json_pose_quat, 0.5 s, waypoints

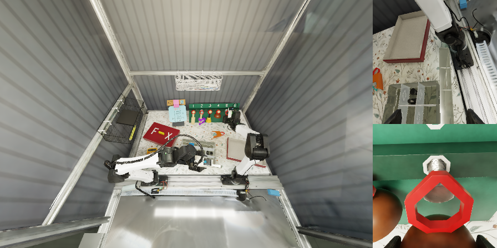R 503 -333 148, 85 -5 -53, -4 -100 2, 67. L 52 -51 273, 7 -82 -57, -94 15 -32, 62. Camera -147 49 897, 61 1 -79, -1 -100 -2
{"right": {"position": [0.503, -0.333, 0.148], "rotation": [0.021, 0.874, -0.014, 0.486], "gripper": 0.067}, "left": {"position": [0.052, -0.051, 0.273], "rotation": [0.239, 0.521, -0.718, 0.395], "gripper": 0.062}}

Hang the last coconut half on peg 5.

{"right": {"position": [0.512, -0.334, 0.148], "rotation": [0.021, 0.870, -0.008, 0.493], "gripper": 0.026}, "left": {"position": [0.052, -0.051, 0.272], "rotation": [0.237, 0.523, -0.719, 0.392]}}
